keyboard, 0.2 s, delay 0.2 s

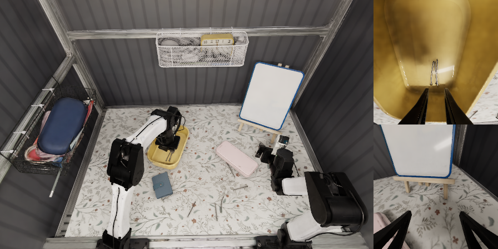R 376 800 495, 18 35 92, 96 13 -23, 90. L -102 825 503, 1 100 1, 97 -1 -26, 28. Camera 890, -2 78 62, 100 2 0

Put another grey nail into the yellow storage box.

L> d15 r18 s38 i1 e2
